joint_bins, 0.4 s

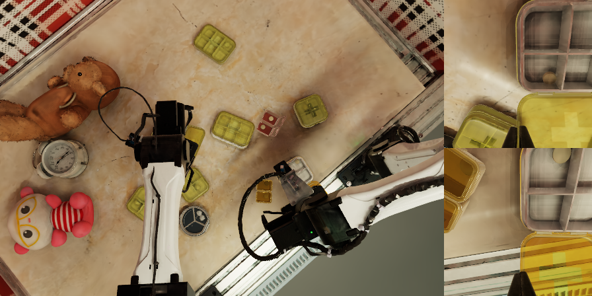R joints 78 85 51 -58 0 86, 44 -81 48, -3 -3 -100, -16 -99 4, 2. L joints -38 119 94 -67 -3 -64, 312 73 50, -1 5 -100, 43 -90 -5, 1. Camera 218 17 862, 7 -5 -100, -65 -76 0

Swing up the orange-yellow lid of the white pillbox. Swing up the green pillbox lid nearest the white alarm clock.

94 135 132 112 78 87 0 139 145 157 108 170 107 0
